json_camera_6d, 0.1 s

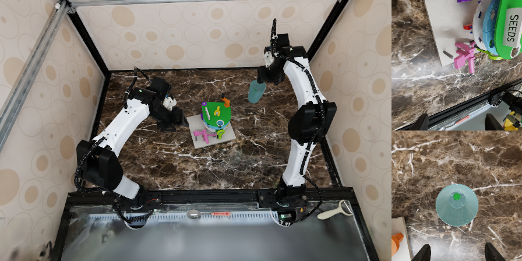R 314 -232 934, -2 8 100, 100 -9 3, 59. L -64 -16 843, 52 38 77, 85 -30 -43, 59. Camera 923, -2 -47 -88
{"right": {"position": [0.314, -0.232, 0.934], "rotation": [-0.094, -0.992, 0.078, 0.995, -0.093, 0.026], "gripper": 0.059}, "left": {"position": [-0.064, -0.016, 0.843], "rotation": [-0.066, -0.875, 0.479, 0.852, -0.299, -0.430], "gripper": 0.059}}

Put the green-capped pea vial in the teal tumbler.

{"right": {"position": [0.314, -0.220, 0.922], "rotation": [-0.087, -0.990, 0.107, 0.996, -0.085, 0.025], "gripper": 0.060}, "left": {"position": [-0.064, -0.016, 0.843], "rotation": [-0.066, -0.875, 0.480, 0.852, -0.299, -0.430], "gripper": 0.060}}
